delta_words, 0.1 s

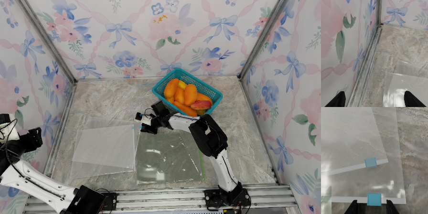R -107 904 452, -74 67 6, 10 2 100, 33. L -504 599 279, -24 53 81, 96 -1 28, 75. Camera 918, -1 84 55, 100 1 0

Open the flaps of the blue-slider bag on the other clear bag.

R right 2 down 4 away 1 cw 1 tipright 1 close 1 L right 0 tipaway 0
